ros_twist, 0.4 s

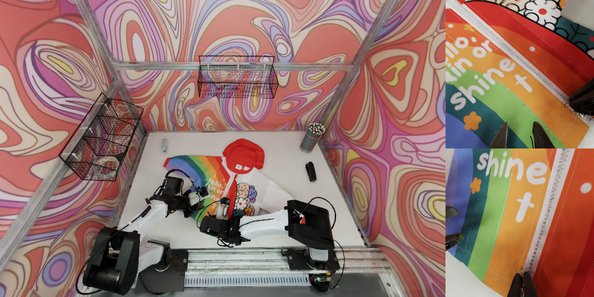R 156 107 30, 53 35 -77, -10 -88 -47, 2. L 216 157 66, 23 -66 -72, -94 -33 -1, 22. Camera -126 66 878, 64 -1 -77, -1 -100 0

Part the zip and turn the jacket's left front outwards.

right_twist: {linear: {x: 0.001, y: 0.000, z: -0.001}, angular: {x: 0.00, y: 0.00, z: 0.00}}
right_gripper: {position: 0.000}
left_twist: {linear: {x: 0.002, y: 0.001, z: 0.001}, angular: {x: -0.01, y: 0.01, z: 0.01}}
left_gripper: {position: 0.022}
